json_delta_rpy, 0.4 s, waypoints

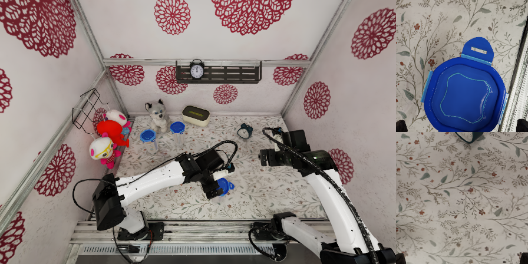R 248 -269 262, 58 5 -82, 8 -100 0, 92. L 159 -26 179, 12 -45 -89, -96 -28 1, 92. Camera -130 53 879, 64 0 -77, 0 -100 0

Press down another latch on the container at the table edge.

{"right": {"position": {"x": -0.1, "y": 0.0, "z": 0.2}, "grip": 1.00}, "left": {"position": {"x": -6.0, "y": 4.0, "z": 6.7}, "rotation": {"roll": -1.3, "pitch": -0.9, "yaw": 36.7}, "grip": 1.00}}
